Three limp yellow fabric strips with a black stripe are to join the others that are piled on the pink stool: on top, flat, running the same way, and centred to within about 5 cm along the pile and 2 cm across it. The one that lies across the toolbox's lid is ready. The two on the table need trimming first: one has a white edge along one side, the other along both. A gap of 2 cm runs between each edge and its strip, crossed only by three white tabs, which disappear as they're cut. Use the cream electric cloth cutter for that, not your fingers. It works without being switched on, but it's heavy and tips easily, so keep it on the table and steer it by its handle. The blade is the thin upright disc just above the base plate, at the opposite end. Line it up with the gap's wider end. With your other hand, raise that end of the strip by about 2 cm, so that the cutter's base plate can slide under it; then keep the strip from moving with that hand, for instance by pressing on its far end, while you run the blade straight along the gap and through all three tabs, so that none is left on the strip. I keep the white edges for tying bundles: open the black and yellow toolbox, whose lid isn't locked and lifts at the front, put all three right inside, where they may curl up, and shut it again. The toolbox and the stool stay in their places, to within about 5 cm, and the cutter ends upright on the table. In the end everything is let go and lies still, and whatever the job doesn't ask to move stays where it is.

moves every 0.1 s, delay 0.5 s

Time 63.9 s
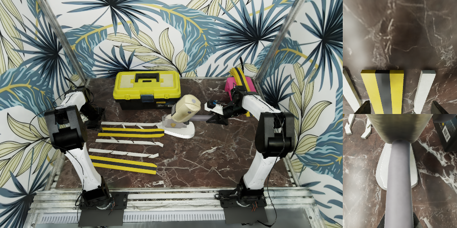C556 R548696376425567503505501600025 L411713376521598502503498600067

R502501505 L501536477488501501500
R502501505 L500532479489501501500
R502501505 L500532479489500501500
R502501505 L500532479489500501500
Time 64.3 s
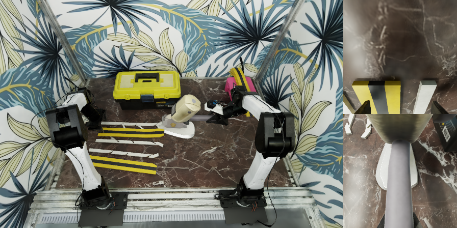C556 R548696376425567503505501600025 L411717377521598501503498600067

R502501505 L500532479489501501500
R502501505 L500532479489501501500
R502501505 L500532479489500501500
R502501505 L500532479489500501500
R495483507505501506490 L499534479489501501500
R488464510508500513490 L499536479489501501500
R479464511508500513490 L499536479489501501500
R470465513508500512490 L500536479489501501500
R462464513509499512490 L500536479489501501500
R459464513509499512490 L500536479489501501500
R460463512509499513490 L499536479489501501500
R461462513509499513490 L499536479489501501500
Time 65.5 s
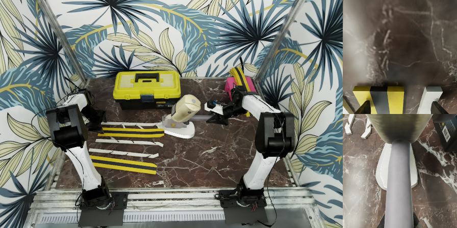C556 R548696376425567503505501600025 L411718376521598500503499600067

R459461514509499513490 L499536479489501501500
R454460514510499513490 L500536479489501501500
R449459515510499514490 L500536479489501501500
R447458515510499514490 L500536479489501501500
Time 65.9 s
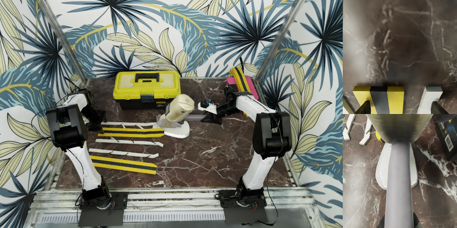C556 R538696377426567502503501600025 L411718376521598500503499600067

R448457516511499515490 L499536479489501501500
R449455518511499516490 L500536479489501501500
R448454520511498516490 L500536479489501501500
R447453521511498517490 L500536479489501501500
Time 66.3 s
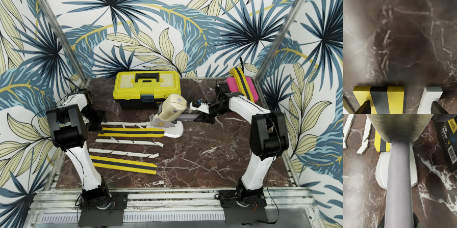C556 R529696377427568502503501600025 L410718376521598500503499600067

R445451522512498517490 L499536479489501501500
R444450521512498517490 L499536479489501501500
R442449520512497517490 L500536479489501501500
R442448520512497517490 L500536479489501501500
